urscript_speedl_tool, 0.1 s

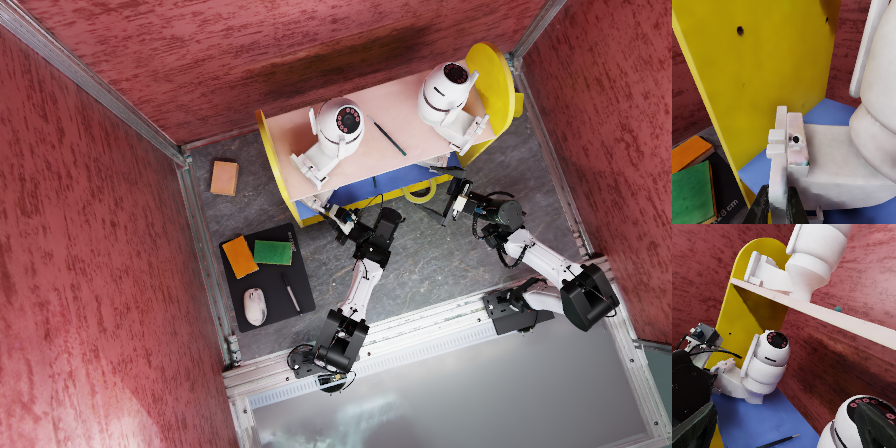R 217 999 240, -93 -22 29, 35 -37 86, 90. L -36 1139 204, -83 19 53, 54 3 84, 9. Camera 1328, 0 99 15, 100 0 0

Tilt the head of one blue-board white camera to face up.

speedl(in_tool([0.000, 0.000, 0.000, 0.00, 0.00, 0.00]), a=5) # right
rq_move(2) # right
speedl(in_tool([0.064, 0.011, -0.015, -0.05, 0.00, 0.04]), a=5) # left
rq_move(255) # left
